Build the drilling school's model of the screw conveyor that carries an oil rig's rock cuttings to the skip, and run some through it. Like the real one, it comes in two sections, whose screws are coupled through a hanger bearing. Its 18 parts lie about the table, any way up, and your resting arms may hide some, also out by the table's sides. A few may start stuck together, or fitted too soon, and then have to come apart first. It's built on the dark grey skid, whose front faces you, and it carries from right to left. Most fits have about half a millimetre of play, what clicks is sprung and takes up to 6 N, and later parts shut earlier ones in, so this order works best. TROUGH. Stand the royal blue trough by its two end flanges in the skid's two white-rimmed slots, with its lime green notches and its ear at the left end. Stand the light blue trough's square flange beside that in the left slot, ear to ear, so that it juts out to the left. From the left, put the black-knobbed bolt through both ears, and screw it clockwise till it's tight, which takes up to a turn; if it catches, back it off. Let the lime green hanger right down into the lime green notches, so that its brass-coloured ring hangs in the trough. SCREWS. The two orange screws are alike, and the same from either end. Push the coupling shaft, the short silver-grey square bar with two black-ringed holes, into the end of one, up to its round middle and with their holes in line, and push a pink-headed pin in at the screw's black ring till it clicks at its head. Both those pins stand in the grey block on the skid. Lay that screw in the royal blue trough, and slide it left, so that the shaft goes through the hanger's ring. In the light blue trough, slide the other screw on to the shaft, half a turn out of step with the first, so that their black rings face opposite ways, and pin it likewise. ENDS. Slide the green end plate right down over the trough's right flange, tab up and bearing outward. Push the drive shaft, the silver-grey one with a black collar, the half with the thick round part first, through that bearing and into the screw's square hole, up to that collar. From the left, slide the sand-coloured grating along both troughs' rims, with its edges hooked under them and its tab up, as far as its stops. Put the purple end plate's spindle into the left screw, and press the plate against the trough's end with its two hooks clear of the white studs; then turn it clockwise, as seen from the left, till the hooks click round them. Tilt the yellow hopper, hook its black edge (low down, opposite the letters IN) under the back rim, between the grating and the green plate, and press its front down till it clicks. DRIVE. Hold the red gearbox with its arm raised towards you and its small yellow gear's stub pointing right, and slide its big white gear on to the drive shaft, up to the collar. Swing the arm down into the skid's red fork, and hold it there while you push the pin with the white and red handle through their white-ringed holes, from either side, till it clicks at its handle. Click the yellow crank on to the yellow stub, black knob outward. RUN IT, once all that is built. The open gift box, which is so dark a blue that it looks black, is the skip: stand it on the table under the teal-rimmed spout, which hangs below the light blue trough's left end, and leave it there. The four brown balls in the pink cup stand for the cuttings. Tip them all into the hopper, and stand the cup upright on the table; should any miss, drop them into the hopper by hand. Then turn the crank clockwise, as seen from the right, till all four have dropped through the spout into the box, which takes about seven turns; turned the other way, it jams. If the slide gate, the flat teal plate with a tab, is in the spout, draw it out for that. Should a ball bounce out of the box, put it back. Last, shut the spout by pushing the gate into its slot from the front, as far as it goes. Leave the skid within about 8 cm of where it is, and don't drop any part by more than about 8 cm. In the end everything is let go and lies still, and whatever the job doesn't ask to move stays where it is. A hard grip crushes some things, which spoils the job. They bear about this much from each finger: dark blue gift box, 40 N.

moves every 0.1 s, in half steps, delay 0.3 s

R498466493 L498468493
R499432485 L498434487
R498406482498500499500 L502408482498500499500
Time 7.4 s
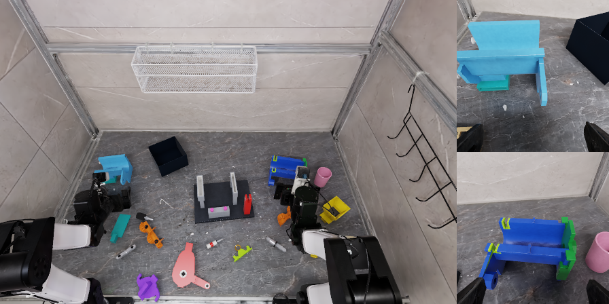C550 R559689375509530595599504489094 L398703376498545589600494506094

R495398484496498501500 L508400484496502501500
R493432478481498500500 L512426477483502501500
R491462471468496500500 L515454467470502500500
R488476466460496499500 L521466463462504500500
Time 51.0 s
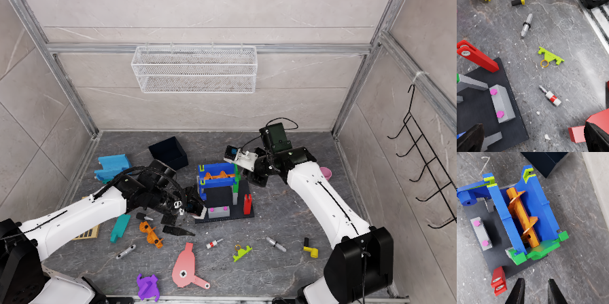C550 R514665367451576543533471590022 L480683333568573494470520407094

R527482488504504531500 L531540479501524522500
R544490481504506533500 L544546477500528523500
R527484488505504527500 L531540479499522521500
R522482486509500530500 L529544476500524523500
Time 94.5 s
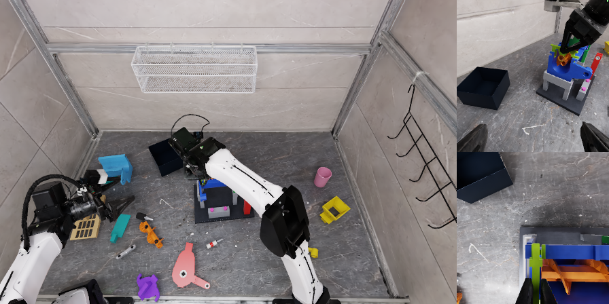C550 R477675375492588548599503510009 L424666353573525564566499425088

R494478498
R494476498
R498476495
R501478490
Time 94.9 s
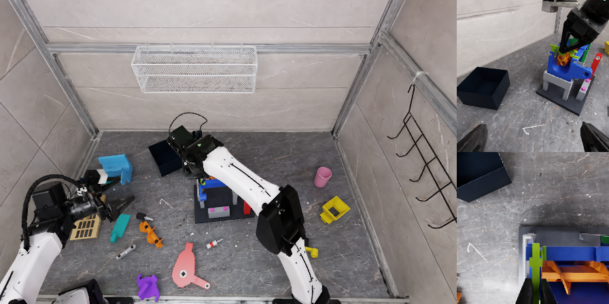C550 R477675375494588546599502510009 L424666353573525564566499425088

R505478487
R503478486
R504478489
R501476490
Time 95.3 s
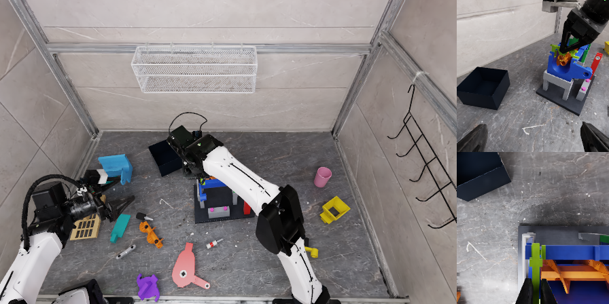C550 R477675375494589546599501510009 L424666353573525564566499425088

R499470491504498506492
R499470491505498504492
R499470491505498504492
R500468494507500504492
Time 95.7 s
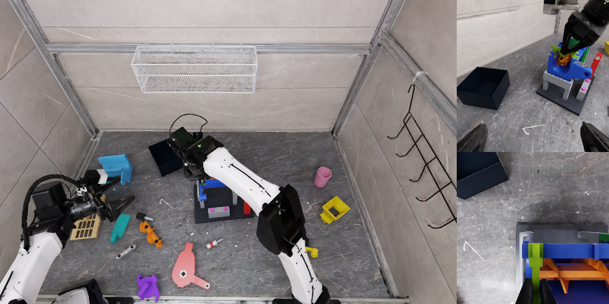C550 R478676375495589546599500510009 L424666353573525564566499425088

R501470496505500504492
R501474498505500504492
R498486499
R497496503
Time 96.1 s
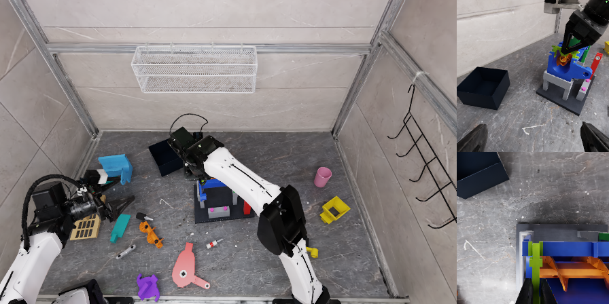C550 R478676374495589545599501510009 L424666353573525564566499425088

R497500503
R497500503
R495500502
R497500503
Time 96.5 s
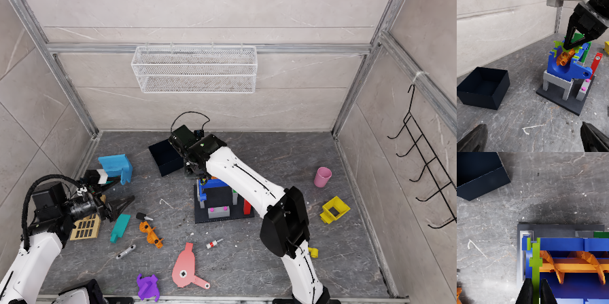C550 R479673374493588547599502510009 L424666353573525564566499425088

R497500503
R497500503
R497500503
R497500503
R497500503
hold
R497504503
R497508503501500503492
R501512503
R508516501
R509512499
R507500498
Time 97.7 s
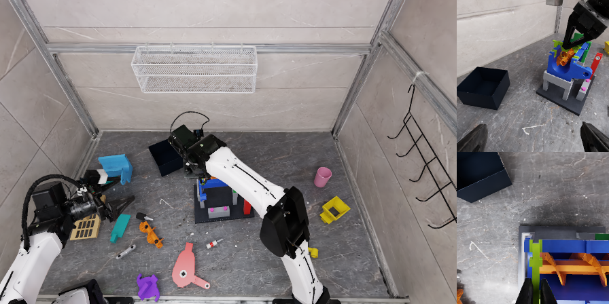C550 R478672374493587548599502510009 L424666353573525564566499425088

R504494499
R507498498
R507500498
R503502497
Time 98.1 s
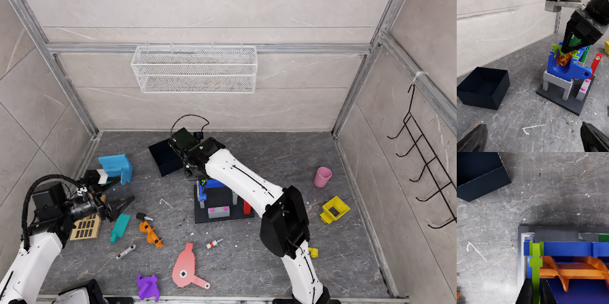C550 R478675374493588548599502510009 L424666353573525564566499425088

R501508498499500502492
R500512500
R502518501
R500518500
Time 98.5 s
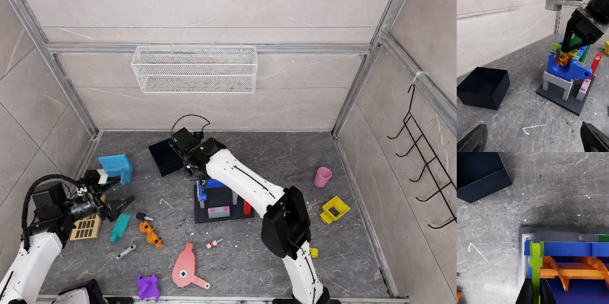C550 R478675374492587549599503511009 L424666353573525564566499425088

R500520500
R501526498
R501528498
R501528496496500499492
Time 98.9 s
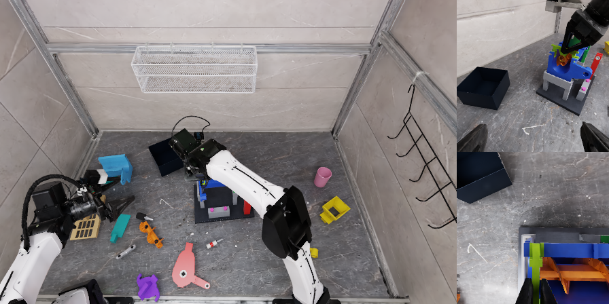C550 R478676375492587549599503510009 L424666353573525564566499425088

R502522494
R502522494
R504522495494500498492
R504522495494500498492
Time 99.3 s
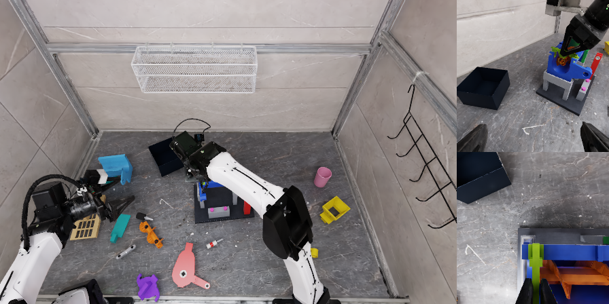C550 R478678375492586550599503510009 L424666353573525564566499425088

R504522495494500498492
R502522494494498498492
R502522494492498497492
R502522494492498497492
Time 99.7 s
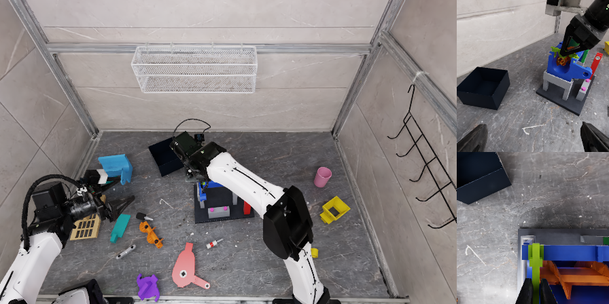C550 R478678375492586550599503510009 L424666353573525564566499425088

R502520494492498497492
R502520494492500497492
R504520495493500496492
R504518495495500496492
